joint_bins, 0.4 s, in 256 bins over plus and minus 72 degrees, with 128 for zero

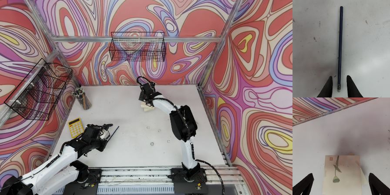R joints 30 120 95 -26 17 39, 498 -78 120, 66 4 -75, -17 -96 -21, 91. L joints -26 50 21 -33 0 2, 189 213 46, 42 -20 -88, -45 -89 -1, 26. Camera -120 -60 878, 63 0 -77, -1 -100 0

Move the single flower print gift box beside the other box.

128 128 128 128 128 128 255 128 128 128 128 128 128 72
